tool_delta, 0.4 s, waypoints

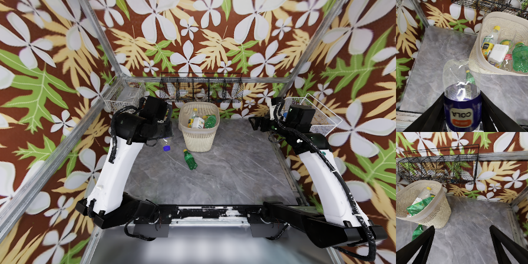R 305 418 427, -29 41 86, 96 11 27, 95. L -156 429 349, -2 80 60, 98 -10 17, 55. Camera 797, 0 78 63, 100 0 0

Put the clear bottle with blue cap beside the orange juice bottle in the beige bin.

R497497502502499501501 L552552515484507503459
